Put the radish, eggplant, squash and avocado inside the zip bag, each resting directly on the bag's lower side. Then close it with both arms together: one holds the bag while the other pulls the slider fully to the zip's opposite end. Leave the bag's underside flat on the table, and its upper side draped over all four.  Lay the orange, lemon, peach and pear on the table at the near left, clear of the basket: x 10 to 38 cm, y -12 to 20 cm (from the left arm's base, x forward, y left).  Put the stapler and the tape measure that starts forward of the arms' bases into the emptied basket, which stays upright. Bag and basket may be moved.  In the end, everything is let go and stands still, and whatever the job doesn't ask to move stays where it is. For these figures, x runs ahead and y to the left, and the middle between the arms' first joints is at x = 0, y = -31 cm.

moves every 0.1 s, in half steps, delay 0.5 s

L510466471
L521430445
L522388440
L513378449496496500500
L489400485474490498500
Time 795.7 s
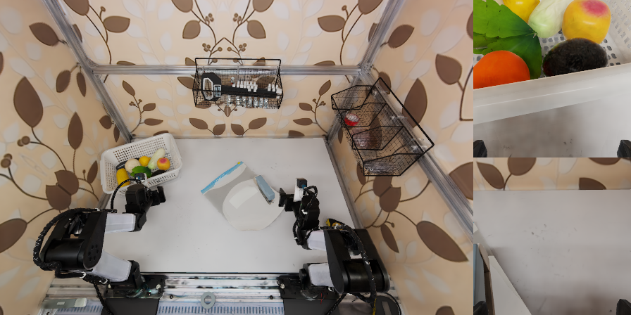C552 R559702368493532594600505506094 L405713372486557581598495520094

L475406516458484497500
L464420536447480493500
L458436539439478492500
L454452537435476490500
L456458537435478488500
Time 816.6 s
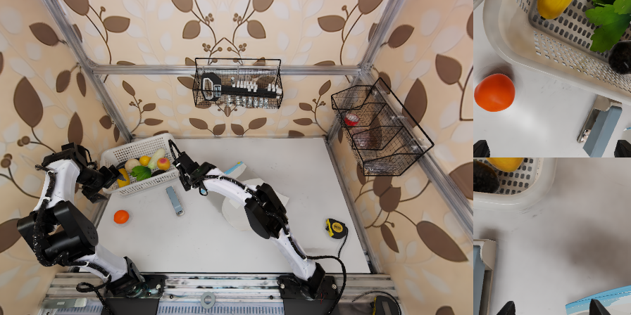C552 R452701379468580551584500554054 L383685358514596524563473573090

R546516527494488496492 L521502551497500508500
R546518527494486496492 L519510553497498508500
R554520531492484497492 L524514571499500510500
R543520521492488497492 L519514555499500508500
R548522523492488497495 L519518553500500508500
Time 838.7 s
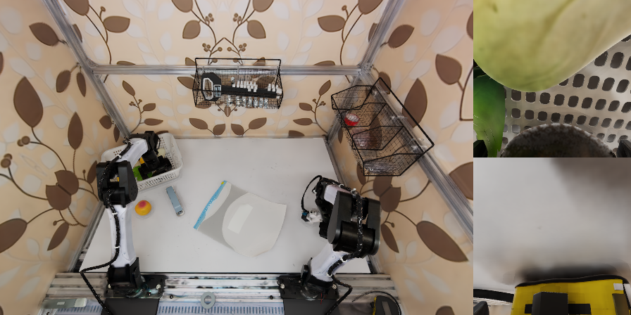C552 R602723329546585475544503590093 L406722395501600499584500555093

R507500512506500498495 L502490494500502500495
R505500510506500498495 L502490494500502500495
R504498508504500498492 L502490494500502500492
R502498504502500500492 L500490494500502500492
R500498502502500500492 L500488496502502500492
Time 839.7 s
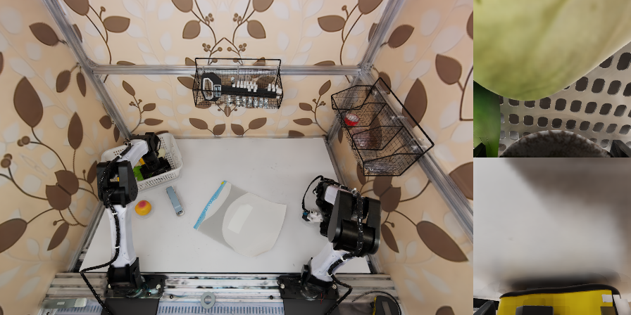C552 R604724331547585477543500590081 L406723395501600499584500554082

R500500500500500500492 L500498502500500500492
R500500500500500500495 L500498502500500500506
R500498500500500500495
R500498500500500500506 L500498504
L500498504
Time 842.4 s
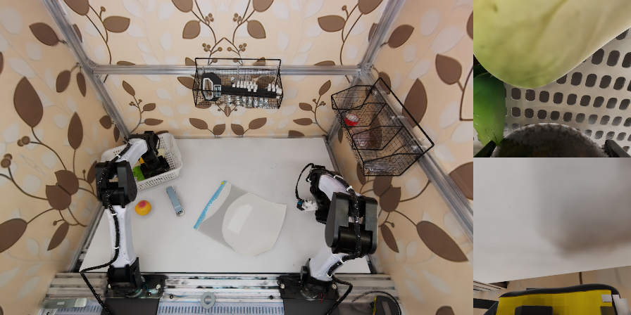C552 R596711340549585483535499594069 L406721395501600500584499554073

R439504544500480504500
R441502544500480504500
R439502546500478504500
R429502555498472502500
R439504544498476502500
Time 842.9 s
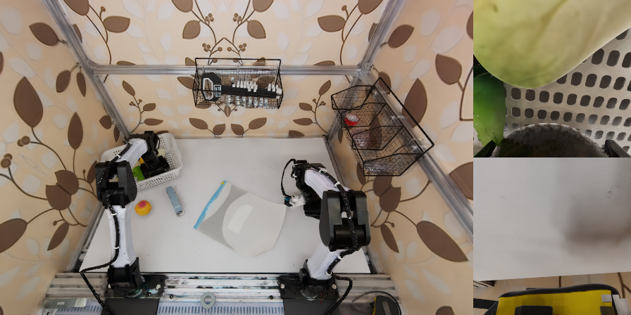C552 R584709347550586489521500598069 L406721395501600500584499554073

R438504542498476502500
R439502544498474504500
R427502555498470504500
R439504546498476504500
R437504544498474502500
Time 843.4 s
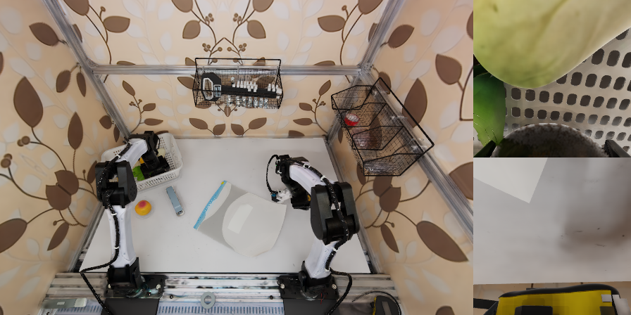C552 R571709357551586498505499600069 L406721395501600500584499554073

R435504544496472502500
R425504555498468502500
R435504546498474504500
R437504544498474504500
R435504548498472502500
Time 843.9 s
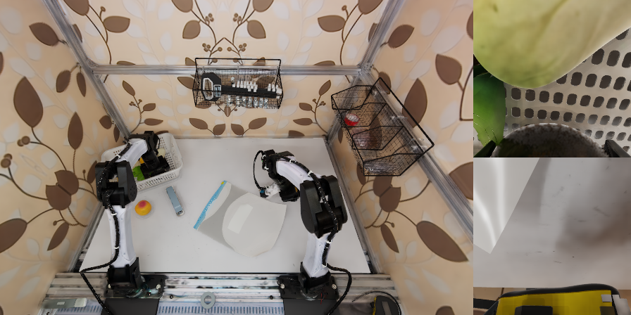C552 R559708367549587507487499599069 L406721395501600500584499554073

R423502557500468502500
R433504544500472502500
R433504544500472502500
R433502548498472502500
R422502559500468504500
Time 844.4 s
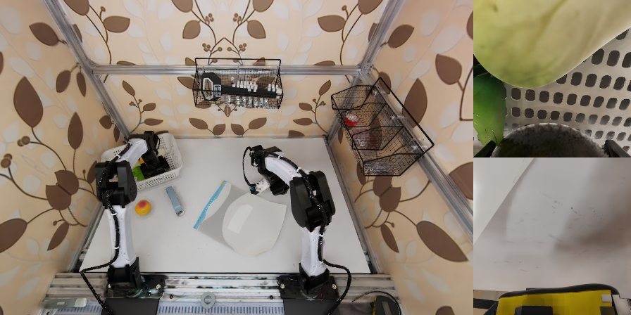C552 R549708375546588514472499596069 L406721395501600500584499554073

R433504546500472504500
R430504540498472504500
R429504547498470504500
R418504559500466504500
R431504544500472504500
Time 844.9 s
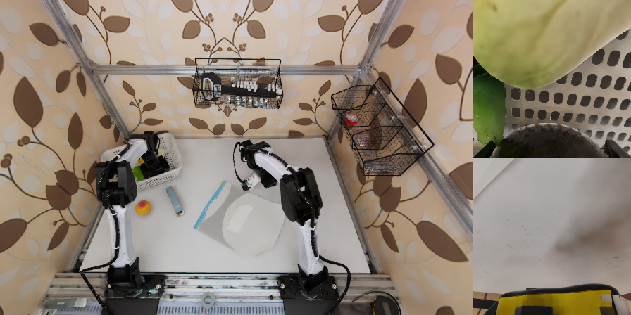C552 R537707385543588522456499590069 L406721395501600500584499554073

R434522538498472502500
R440536534496474502500
R440540536496476502500
R453548525498484502500
R465544514500490504500
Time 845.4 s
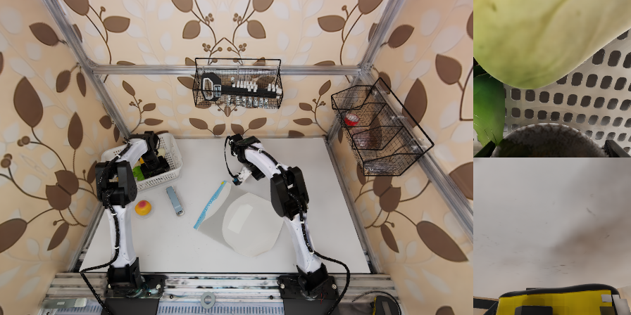C552 R525707395537588529441498581069 L406721395501600500584499554073

R476538507502494504500
R479538509502496504500
R479536509504496506500
R479530511504496506500
R481530509504496506500
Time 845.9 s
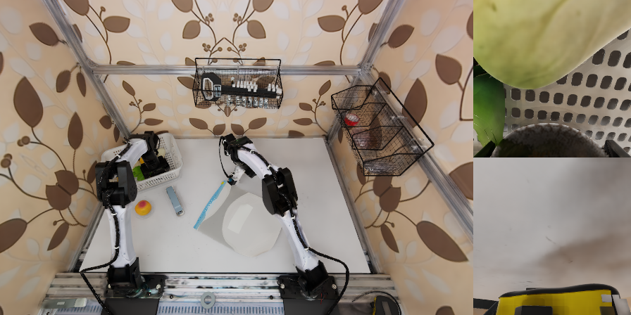C552 R518713400534589530432501573069 L406721395501600500584499554073

R479526511504498506500
R479530511504498506500
R481528509504498506500
R481528509504498506500
R482526507504498506500
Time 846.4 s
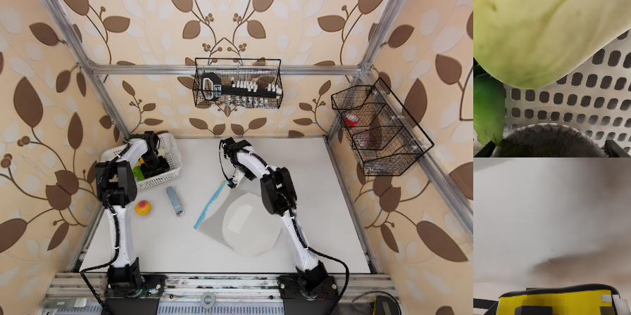C552 R518718400534589529431503572069 L406721395501600500584499554073

R481518509504498506500
R481516509504498506500
R481512509504498506500
R481512509504498506524
R484512507504498504524
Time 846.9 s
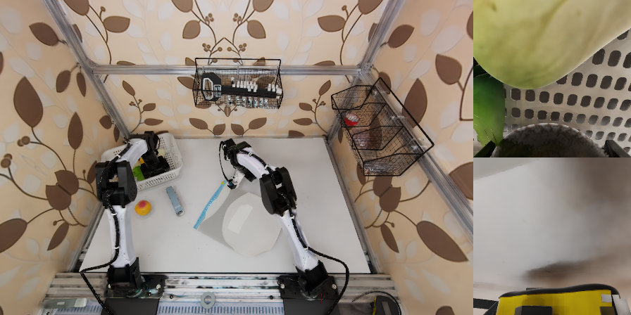C552 R517721400534589529431503572069 L406721395501600500584499554073

R488512503502498502514
R492512499
R498512494
R502512494
R504510494
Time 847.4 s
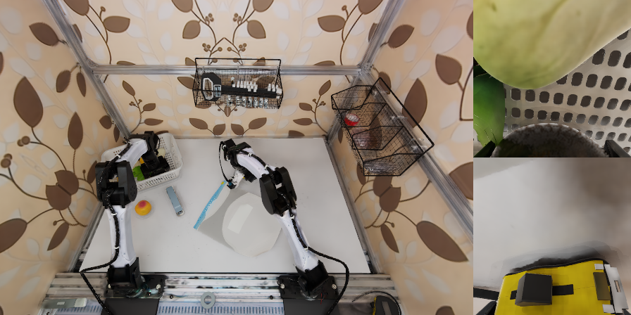C552 R516721401532589531431500572085 L406721395501600500584499554073

R504506496
R502502498
hold
hold
hold
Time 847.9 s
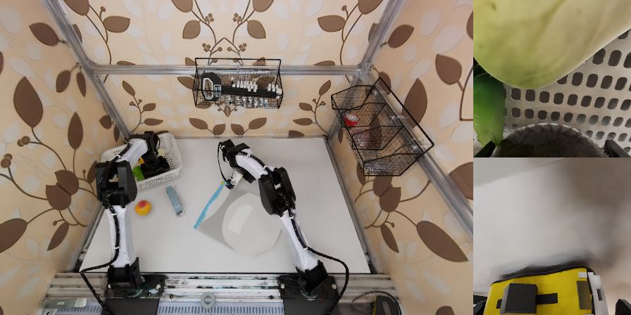C552 R515722402532589533430499571092 L406721395501600500584499554073

R498454498500504502500
R498410496502508504500
R489404491509522511500
R487422481513534515500
R486458469511544519500
R480462469513550523500
R476460475516554527500
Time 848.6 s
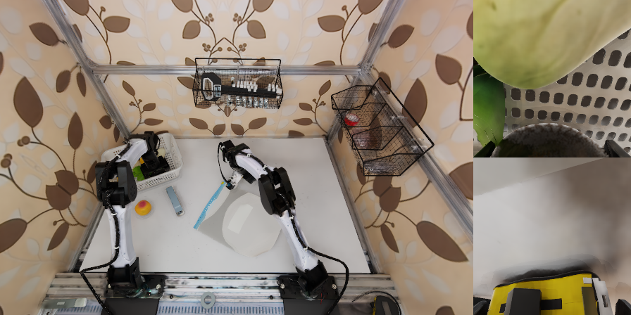C552 R515721401532589532430499571092 L406721395501600500584499554073

R477456479518556529500
R475456482520556531495
R475462482518556531495
R473462482518556533492
R473460480516556533492
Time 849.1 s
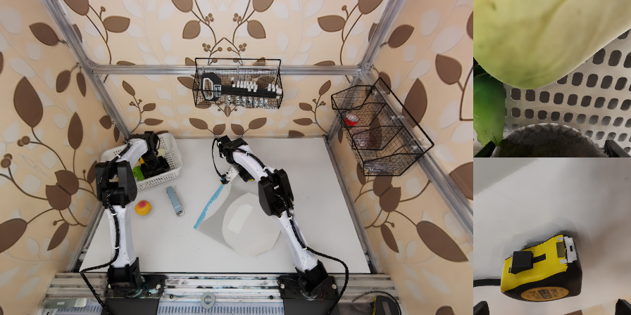C552 R512714399531590530445491583092 L406721395501600500584499554073

R473456480514556535492
R473454480514556535492
R471450480514556535492
R471448480514558535492
R469444478512558537492
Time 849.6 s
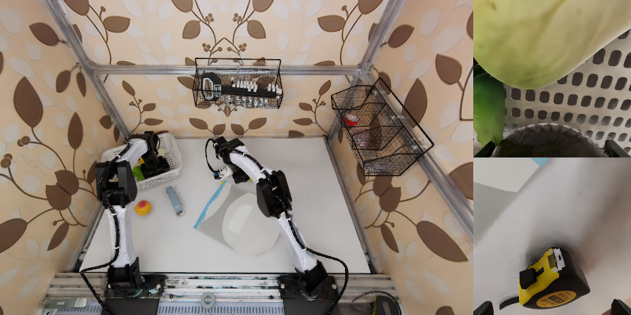C552 R507713395527592528475478594084 L406721395501600500584499554073

R469442478510558537492
R469442480510558537492
R469442480510558537492
R467442480508558538492
R465442478506558538492
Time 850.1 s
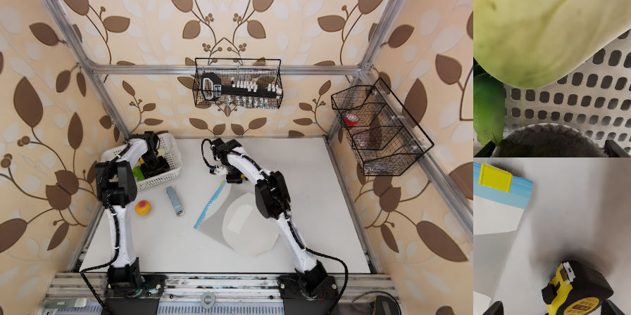C552 R502714391522595524509474596069 L406721395501600500584499554073

R465444480506558536492
R465446480504558536492
R465444480504558534492
R465440480504558534492
R465438480502560534492
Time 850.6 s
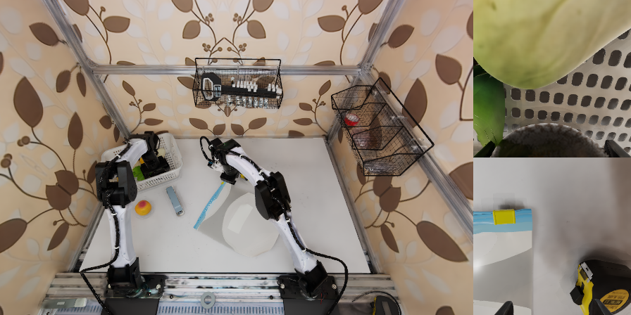C552 R498713388514597520543476587055 L406721395501600500584499554073

R463436480502560534492
R463436480502560534492
R461436482502560532492
R461434482502560532492
R461436482502562530492
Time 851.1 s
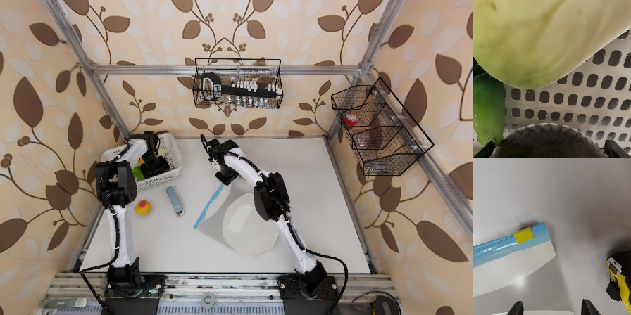C552 R493713384507599514571485568040 L406721395501600500584499554073

R461436484502562530492
R461434484502562530493
R461434484502562528500
R463434484504562528500
R463436486504562526500
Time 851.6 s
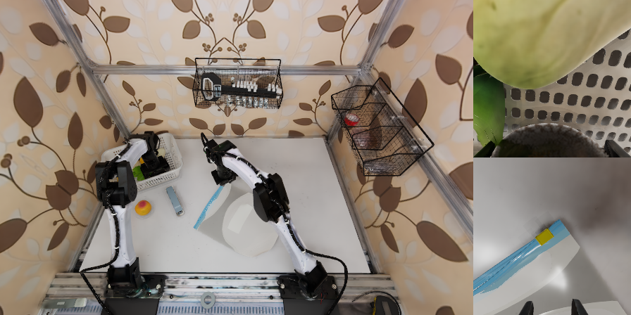C552 R487712380500600510591496541026 L406721395501600500584499554073

R461438486504564526500
R461440490503560524500
R465442492505556524500
R468440496507548522500
R470440498507544522500
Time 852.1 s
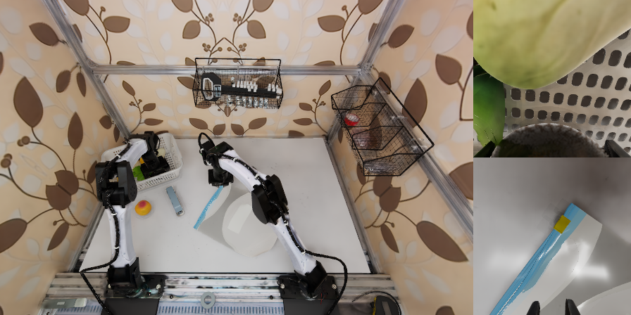C552 R482711375495600507600505507018 L406721395501600500584499554073

R472442498507542520500
R472440500507540520500
R476440501509534517500
R478440505511524517500
R482440507511516515500
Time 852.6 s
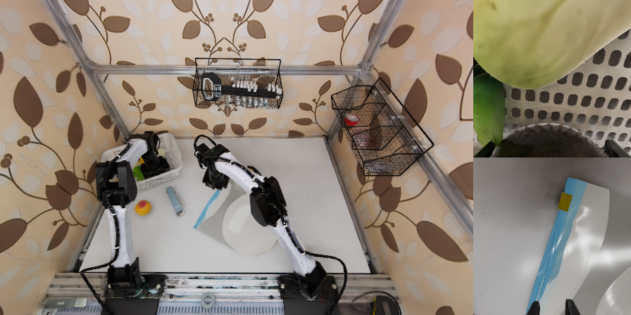C552 R477710371492599507596509474018 L406721395501600500584499554073

R487440511511510515500
R489440511511508513500
R489442511513506513500
R487440511513506513500
R489446511511504513500
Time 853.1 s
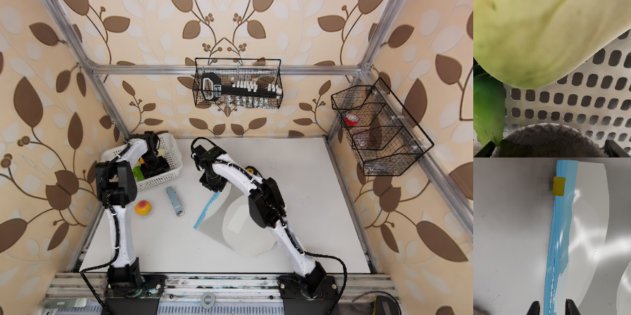C552 R475710370492599507591510459018 L406721395501600500584499554073

R491462509509502509500
R492484504504500506500
R496502502
R498508500
R500508498
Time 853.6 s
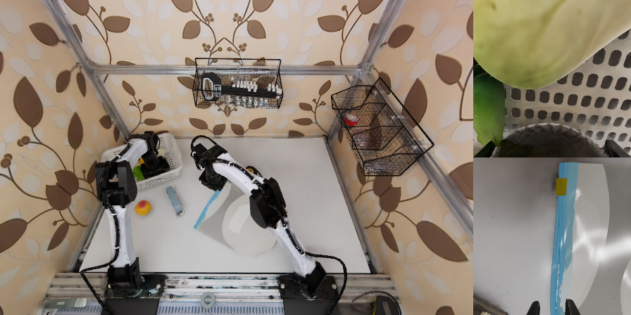C552 R474706370489599510589514457018 L406721395501600500584499554073

R500508498
R502508498
R502508498
R502508498
R502508498
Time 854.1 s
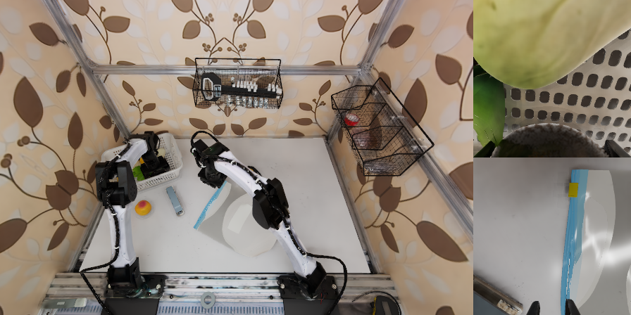C552 R473701371485598514588519457018 L406721395501600500584499554073

R504508498
R502508498
R502508498
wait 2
R493528486494500494500
R484554473489500491500
R482560469487500491500
R482578465485500487500
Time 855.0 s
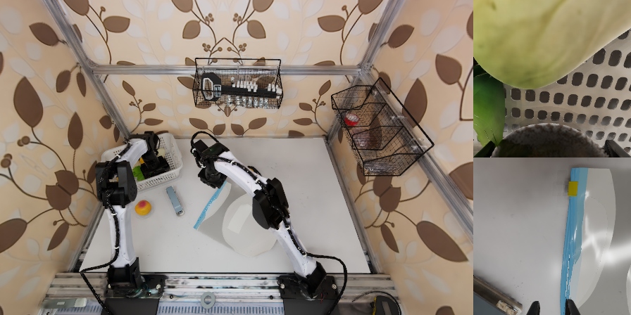C552 R473702371485598513588519456018 L406721395501600500584499554073

R486582467483502487500
R490578473485504487500
R495572480487504489500
R499562488489504491500
R502554494492504493500
R502548496494504494500
R502544496496504494500
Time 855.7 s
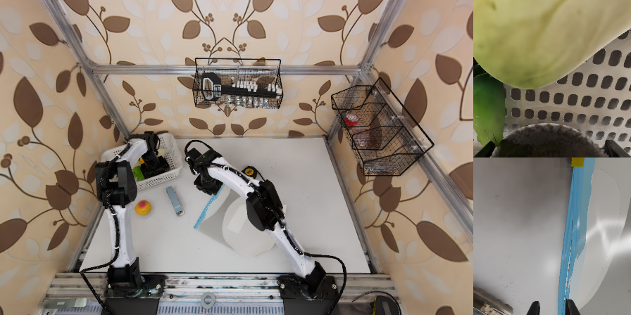C552 R469710366489599507590513458018 L406721395501600500584499554073

R502542496496504494500
R504544496496502494500
R504546496496502494500
R506542496496502494500
R504538496496502494500
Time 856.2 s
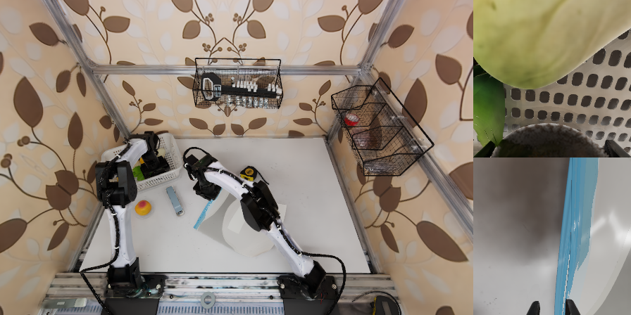C552 R468718364493600503590508457018 L406721395501600500584499554073

R504534496496502496500
R506534496496502494500
R506532496496502494500
R504526496496502494500
R506526496496502494500
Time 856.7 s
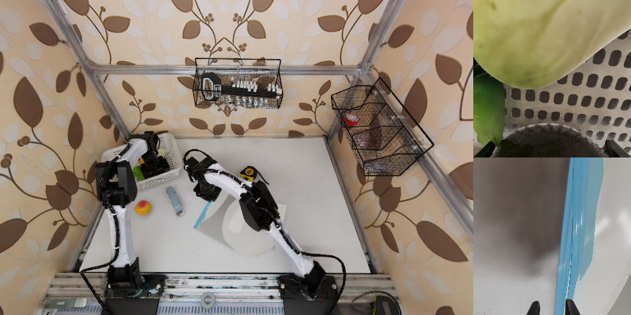C552 R468721364493600503590508456018 L406721395501600500584499554073

R506526496496502494500
R506524496496502496500
R504520496496502496495
R504512498498502498495
R502506498498502498495
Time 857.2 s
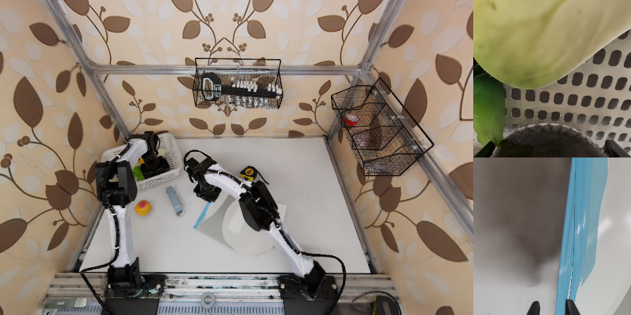C552 R468722364493600503590508456018 L406721395501600500584499554073

R502502500500500500495
R502500500500500500495
R502500500500500500495
R502500498500500498495
hold
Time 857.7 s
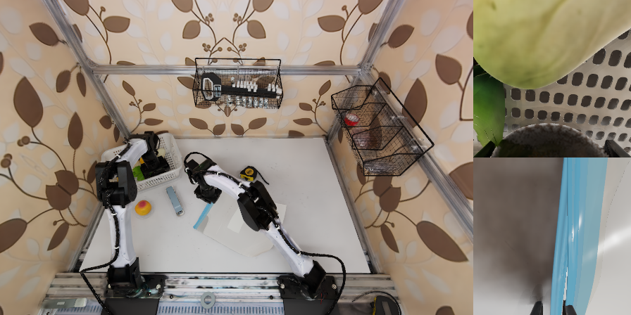C552 R469725363495600502589506456013 L406721395501600500584499554073

hold
hold
R502500500500500500508
hold
hold
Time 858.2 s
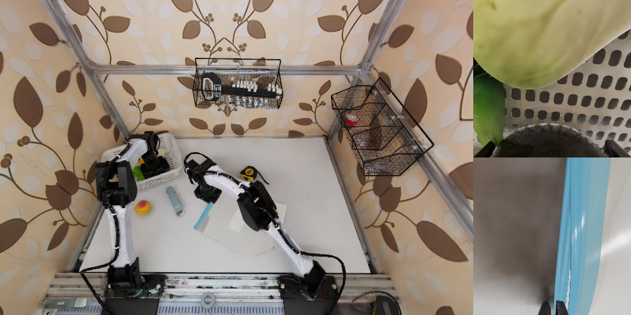C552 R469725363494600502589506455004 L406721395501600500584499554073

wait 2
R506454498505500512500
R512410495511498523500
R518376493518498537500
R506346502527498552500
R499334516534500564500
R499342522536500566500
R505362518536500564500
R509372513536498564500
R513372509536496564500
R513364509538496566500
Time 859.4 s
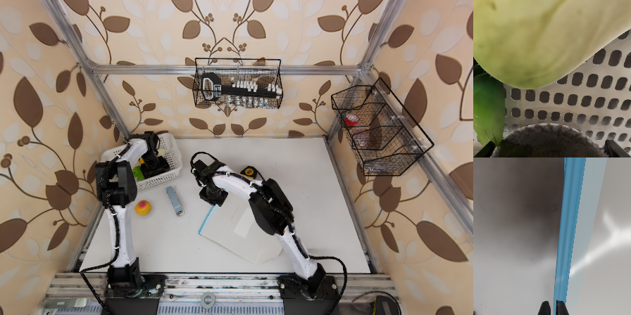C552 R475714357485599504588515456004 L406721395501600500584499554073

R518358507540496566500
R524358502540494566500
R536358496540494566500
R544358491542494565500
R555358481542492564500
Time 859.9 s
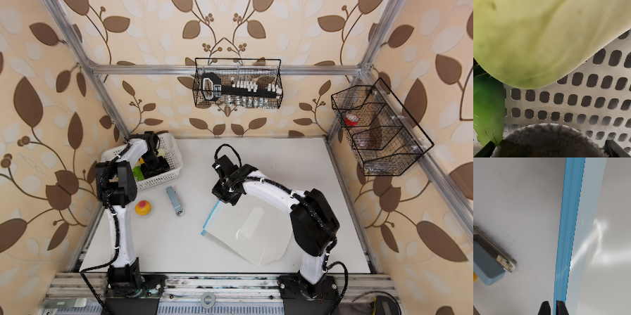C552 R484696354457589519578546458004 L406721395501600500584499554073

R561356476544492563500
R568356470544490561500
R574360461544490559500
R570374460541488554500
R561390456539486548500
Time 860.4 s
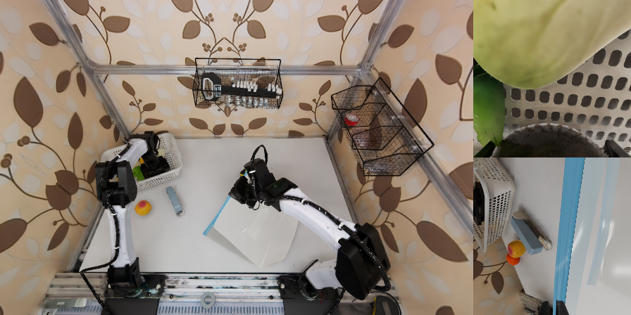C552 R496680349433567532557574464004 L406721395501600500584499554073

R550406459535484540500
R530422466530484530500
R524428466528484526500
R520434469527484522500
R524440472527488520500
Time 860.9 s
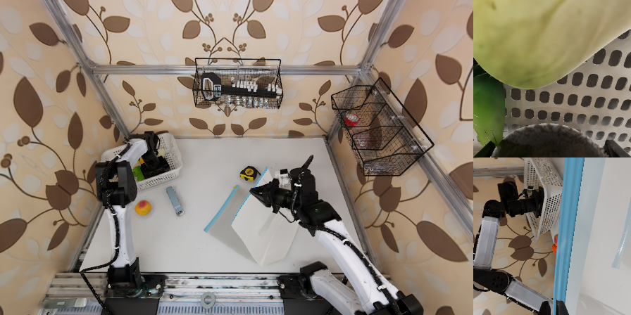C552 R515664343419537545529592476004 L406721395501600500584499554073

R520442473527488516500
R514446475527488514500
R511450477525488510500
R511452479525490508500
R511454479525492508500
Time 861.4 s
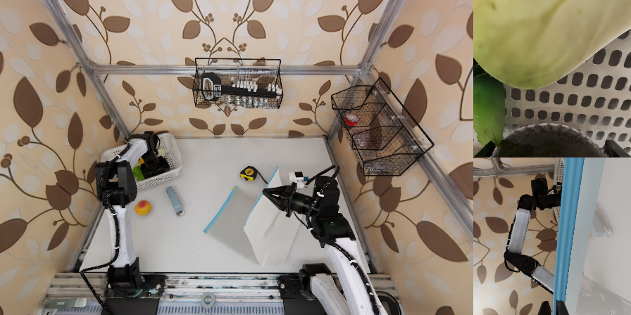C552 R524657339413520546513598483004 L406721395501600500584499554073

R511458479524492506500
R509460481524492506500
R505460486522492503500
R501464486522494501500
R499466488520494499500
